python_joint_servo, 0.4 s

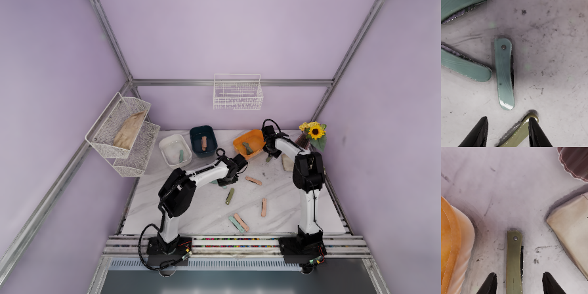R joints 12 127 104 -48 24 50, 501 -260 61, 36 -33 -87, -66 -75 1, 42. L joints -47 112 85 -56 -14 -63, 299 45 69, 26 6 -96, 29 -96 1, 39. Camera -120 68 885, 63 0 -78, 0 -100 0
right.servo_j([0.218, 2.221, 1.810, -0.838, 0.419, 0.877])
right.gripper.move(0.042)
left.servo_j([-0.815, 1.948, 1.479, -0.974, -0.248, -1.096])
left.gripper.move(0.039)

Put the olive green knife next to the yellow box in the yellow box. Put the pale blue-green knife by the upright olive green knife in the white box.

right.servo_j([0.215, 2.219, 1.794, -0.820, 0.460, 0.882])
left.servo_j([-0.812, 1.954, 1.449, -0.944, -0.297, -1.120])
left.gripper.move(0.040)
